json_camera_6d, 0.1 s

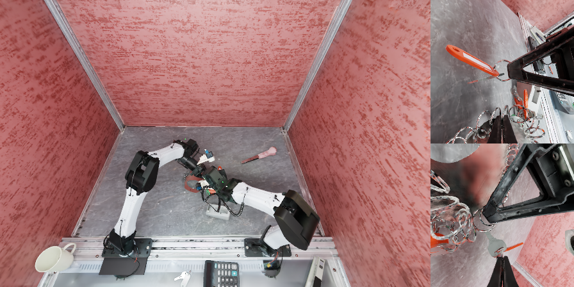R 18 164 875, -6 -13 99, -24 -96 -14, 1. L -35 177 902, 76 64 7, -5 17 -98, 2. Camera 894, 2 -63 -78
{"right": {"position": [0.018, 0.164, 0.875], "rotation": [-0.968, 0.250, -0.024, -0.244, -0.959, -0.143], "gripper": 0.001}, "left": {"position": [-0.035, 0.177, 0.902], "rotation": [0.644, -0.747, -0.164, -0.053, 0.169, -0.984], "gripper": 0.002}}

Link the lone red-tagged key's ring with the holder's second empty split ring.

{"right": {"position": [0.015, 0.167, 0.875], "rotation": [-0.949, 0.314, 0.013, -0.314, -0.947, -0.073], "gripper": 0.000}, "left": {"position": [-0.035, 0.177, 0.902], "rotation": [0.644, -0.747, -0.164, -0.053, 0.169, -0.984], "gripper": 0.000}}
